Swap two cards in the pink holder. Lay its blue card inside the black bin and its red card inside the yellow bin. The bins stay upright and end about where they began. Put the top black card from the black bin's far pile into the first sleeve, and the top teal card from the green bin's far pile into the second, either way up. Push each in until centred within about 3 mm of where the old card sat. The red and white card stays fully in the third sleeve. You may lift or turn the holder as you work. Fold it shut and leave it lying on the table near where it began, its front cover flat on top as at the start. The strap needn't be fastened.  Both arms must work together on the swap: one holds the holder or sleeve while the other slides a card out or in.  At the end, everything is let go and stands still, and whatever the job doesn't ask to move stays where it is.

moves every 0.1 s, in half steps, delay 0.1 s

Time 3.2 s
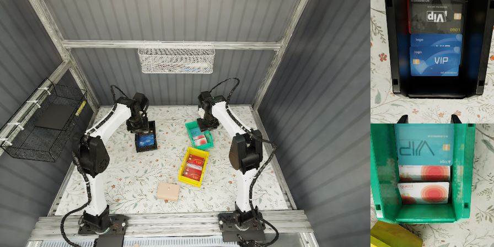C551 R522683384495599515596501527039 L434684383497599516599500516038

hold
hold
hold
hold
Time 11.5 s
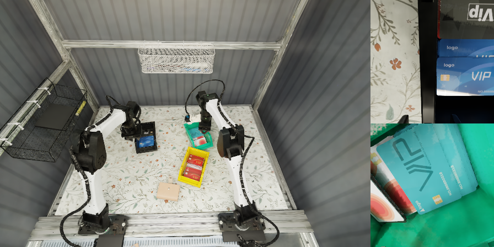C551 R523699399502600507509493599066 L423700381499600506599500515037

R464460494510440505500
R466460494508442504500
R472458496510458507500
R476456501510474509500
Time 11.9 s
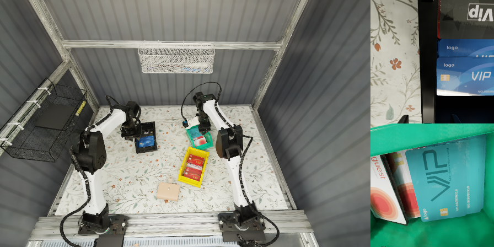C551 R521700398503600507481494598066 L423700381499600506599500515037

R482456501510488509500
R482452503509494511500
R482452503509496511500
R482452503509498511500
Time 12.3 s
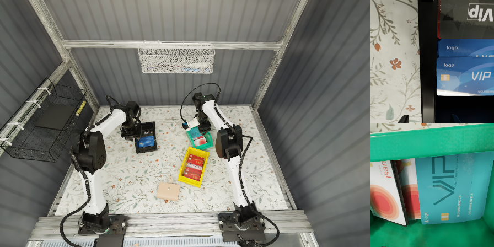C551 R520700398503600507473494596066 L423700381499600506599500515037

R482452503509498511500
R486456503509500511500
R490472501506500506500
R496492500
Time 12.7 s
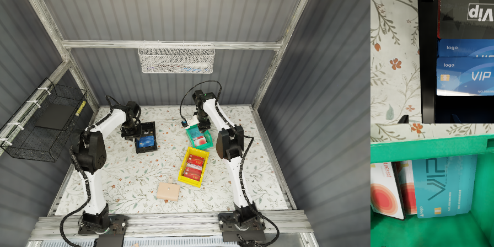C551 R518694398499599511472489596066 L423700381499600506599500515037

R498508500
R500514498
R502514498
R502516498
R502516498
R502514498
R502514498
R502514498
R502514500
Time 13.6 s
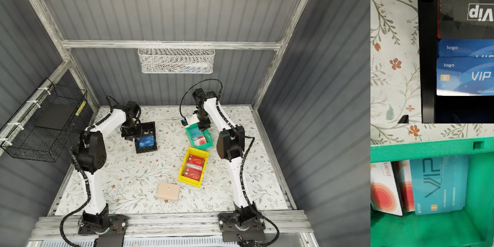C551 R518692398498599512472488595066 L423700381499600506599500515037

R502510500
R502504500
hold
hold
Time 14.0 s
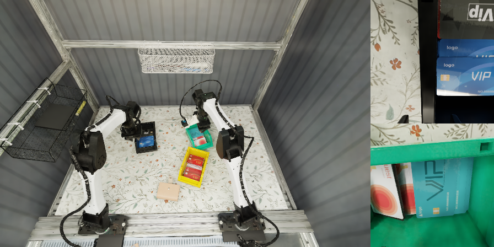C551 R518694398498599511472489596066 L423700381499600506599500515037

hold
R492520506498500500500 L494504528502500496500
R481542511496498500500 L489508557503500490500
R471562514494496498500 L486512579503500486500
R465574512492494498500 L479516583501500484500
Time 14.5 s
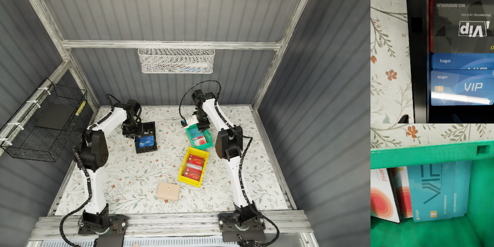C551 R517697399498599510472490596066 L424700388501600508599497516037

R473562509492494498500 L485528557495502474500
R486546505494496498500 L498538536492506463500
R498532504494500500500 L512546509490508457500
R502524502494500500500 L518542501492508458500
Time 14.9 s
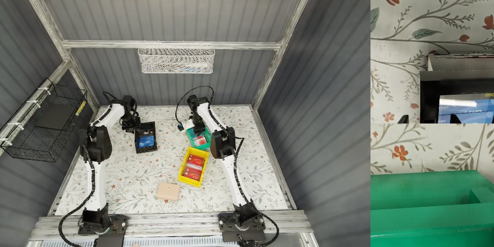C551 R513708401500600506470494595066 L421705399513599509597486518037

R502520500 L520530499496508466500
R502520500 L522526499500508470500
R502520498 L520530497499506474500
R502522500 L516532495497506478500
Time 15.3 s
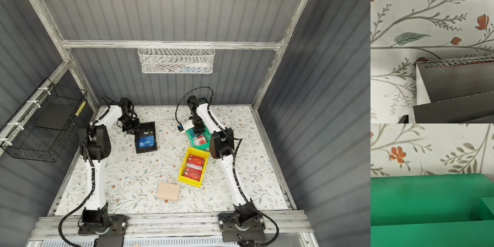C551 R513709401500600504470496595066 L423709400528596507594471517037

R502524500 L508530494499504484500
R500518504 L504530494499504490500
R500514506 L500528494498504492500
R500508508 L500526496500504494500
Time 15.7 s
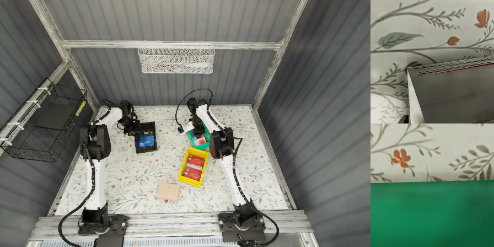C551 R513712400501600502470498595066 L425713399534594506592465516037

R500508506 L500522496
R500508506 L498520492
R500508506 L496514494
R500508506 L496514492
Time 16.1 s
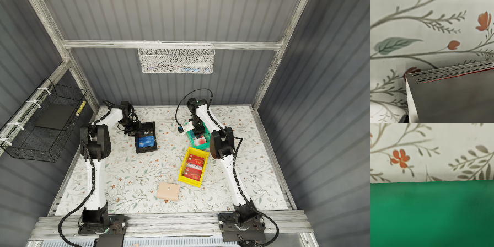C551 R513713400501600503470498595066 L425714400535593507592464516037

R498508504 L496512492
R500506504 L496512492
R500506502 L496512492
R500508504 L498508494
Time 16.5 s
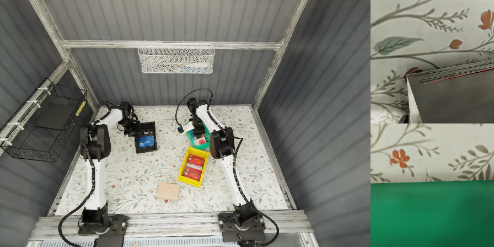C551 R513713400501600503470497595066 L425715399536593506592464515037

R498508504 L500504498
R500506504
R500506504 L500504498
R500506504
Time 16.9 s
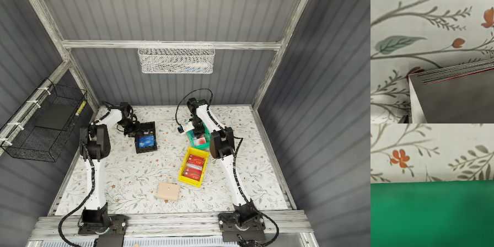C551 R513713400501600503470497595066 L425715399537593506592463515037

R498506504
R498506502
R498506502
R498506502
R498506502
R498506502
R500506502
R500506502
R500506502
R498506502
R498506502500500502495
R498506502500500502495
R498506502500500502495
R500506500498500500495
